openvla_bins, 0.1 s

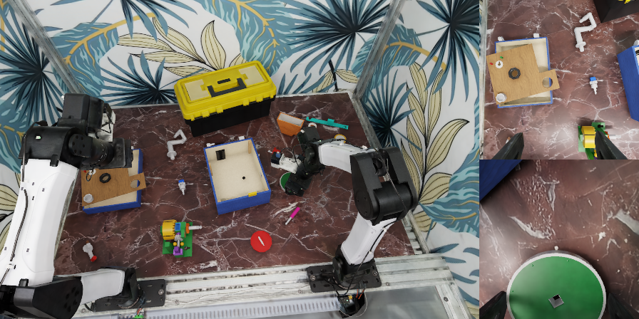R 187 77 981, -24 43 87, 44 -75 49, 93. L -309 -6 708, -4 8 100, 100 -7 5, 68. Camera 882, -1 -55 -84

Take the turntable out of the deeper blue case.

128 127 127 128 128 128 255 137 129 147 131 124 126 175
